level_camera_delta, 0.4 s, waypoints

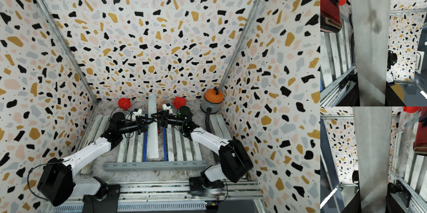R -44 589 445, -98 1 18, 1 100 -1, 35. L -48 591 411, 95 9 31, 9 -100 1, 33. Camera 891, -1 74 67, 100 1 0

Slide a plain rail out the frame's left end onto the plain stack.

R503495507501504501465 L502498495500503500535
